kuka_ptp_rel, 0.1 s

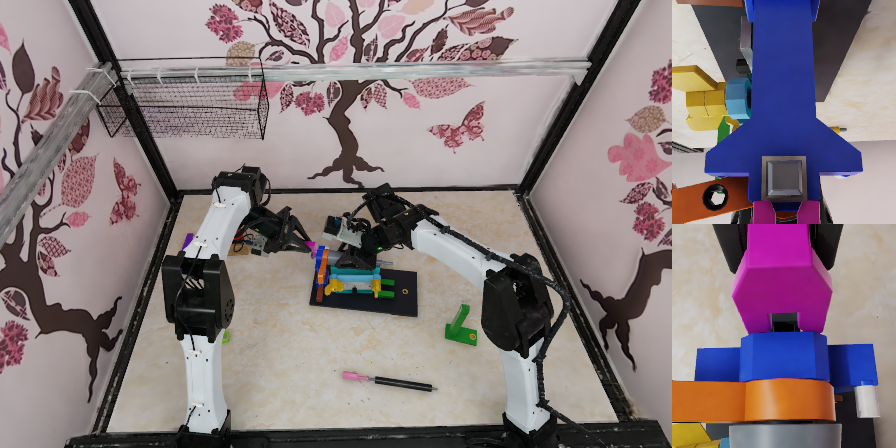R joints 31 120 102 -41 -32 -40, 390 40 142, 9 68 -73, 99 -15 -1, 33. L joints -8 125 119 -84 49 -89, 403 125 180, -9 -74 -67, 99 -13 2, 13. Camera -126 64 894, 64 -1 -77, -3 -100 0

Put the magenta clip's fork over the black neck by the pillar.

R: GRIP(0.0)
L: PTP_REL {A1 0.07, A2 0.13, A3 -0.37, A4 0.45, A5 0.00, A6 0.09}
L: GRIP(0.0)
